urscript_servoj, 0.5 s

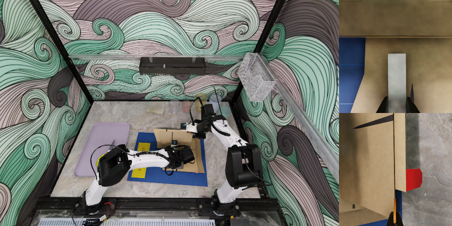R joints 8 95 69 -42 -20 -78, 364 -194 130, 32 40 -86, 95 -6 32, 2. L joints -67 124 89 -44 -22 -63, 226 -87 29, 41 -2 -91, -5 -100 0, 19. Camera -127 -68 887, 65 1 -76, 1 -100 0
servoj([0.1458, 1.6506, 1.2104, -0.7409, -0.3554, -1.3674]) # right
rq_move(251) # right
servoj([-1.1677, 2.1691, 1.5576, -0.7714, -0.3761, -1.0992]) # left
rq_move(206) # left

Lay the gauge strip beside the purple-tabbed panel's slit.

rq_move(255) # right
servoj([-1.1681, 2.1731, 1.5636, -0.7758, -0.3761, -1.0996]) # left
rq_move(149) # left
